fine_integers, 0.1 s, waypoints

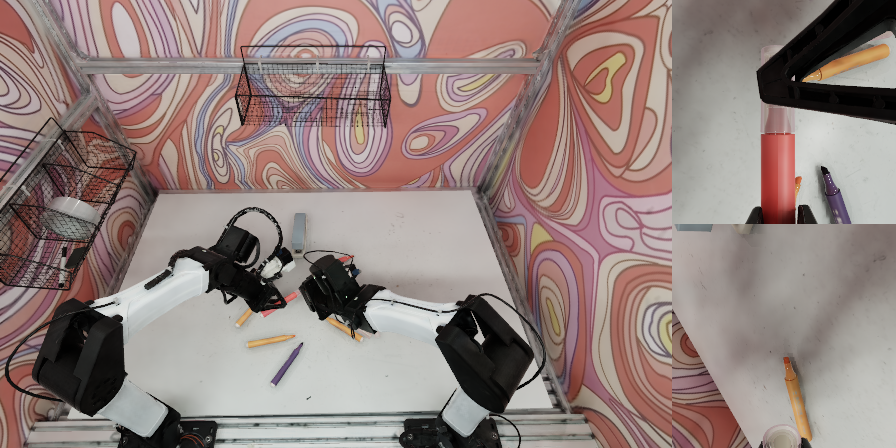R 304 20 103, 50 57 -65, -54 -38 -75, 14. L 273 78 105, 4 -58 -82, -76 -55 35, 15. Camera -120 -54 878, 63 -1 -77, -1 -100 0
30444,2045,10290,-20825,9807,-2956,1419,27282,7792,10519,23415,-10650,3879,1478

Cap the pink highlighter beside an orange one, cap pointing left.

30570,2010,10484,-20795,9763,-3086,0,27282,7794,10519,23415,-10650,3879,0
